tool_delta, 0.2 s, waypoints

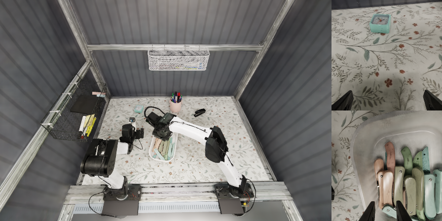R -36 773 425, -13 97 23, 93 20 -32, 26. L -218 818 513, 3 53 85, 100 3 -5, 91. Camera 880, 0 77 64, 100 0 0

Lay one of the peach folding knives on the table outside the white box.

R500502514500500500501 L500500500
